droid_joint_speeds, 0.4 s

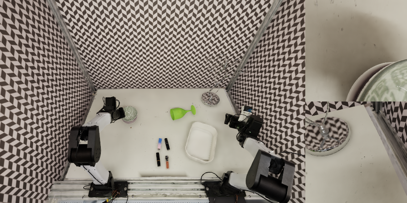R joints -27 76 32 18 -16 0, 363 -438 138, 88 -15 -44, -23 -97 -11, 94. L joints 0 99 61 -15 5 -17, 433 290 83, 59 -9 -80, 18 -95 24, 37. Camera -110 59 876, 63 1 -77, 0 -100 -2

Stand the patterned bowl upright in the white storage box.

[0.00, 0.00, 0.00, 0.00, 0.00, 0.00, 0.00, 0.00, 0.00, 0.00, -0.01, 0.01, 0.01, 1.00]
